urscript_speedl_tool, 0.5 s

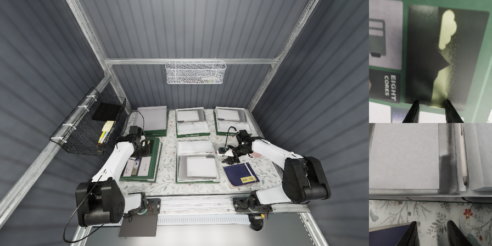R 247 727 291, -58 81 -3, -4 1 100, 37. L -260 694 310, -1 98 20, 99 -1 10, 29. Camera 798, 0 78 63, 100 1 0

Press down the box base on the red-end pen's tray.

speedl(in_tool([0.001, 0.000, 0.000, 0.00, 0.00, 0.00]), a=5) # right
rq_move(152) # right
speedl(in_tool([-0.033, 0.006, 0.031, 0.00, -0.01, 0.00]), a=5) # left
rq_move(172) # left
